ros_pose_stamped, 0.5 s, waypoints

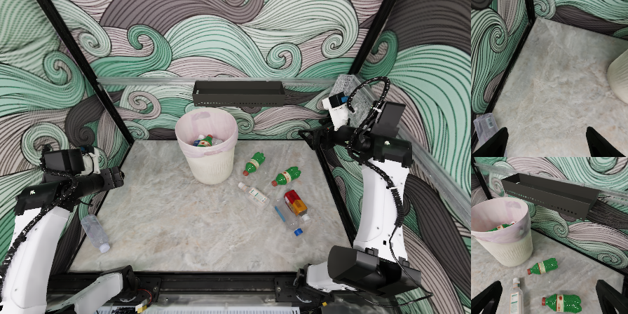R 392 -308 418, 77 53 -35, 57 -82 0, 94. L 292 374 273, 67 17 -72, 29 -96 5, 83. Camera -59 -63 801, 65 0 -76, 0 -100 0
right_pose: {position: {x: 0.3921, y: -0.3083, z: 0.4180}, orientation: {x: -0.784, y: -0.244, z: -0.545, w: 0.170}}
right_gripper: {position: 0.0944}
left_pose: {position: {x: 0.2925, y: 0.3740, z: 0.2729}, orientation: {x: -0.917, y: -0.146, z: -0.371, w: 0.034}}
left_gripper: {position: 0.0830}

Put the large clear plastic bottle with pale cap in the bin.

right_pose: {position: {x: 0.3923, y: -0.3081, z: 0.4178}, orientation: {x: -0.784, y: -0.244, z: -0.544, w: 0.171}}
left_pose: {position: {x: 0.1762, y: 0.4506, z: 0.1473}, orientation: {x: -0.906, y: -0.300, z: -0.260, w: 0.143}}
left_gripper: {position: 0.0839}
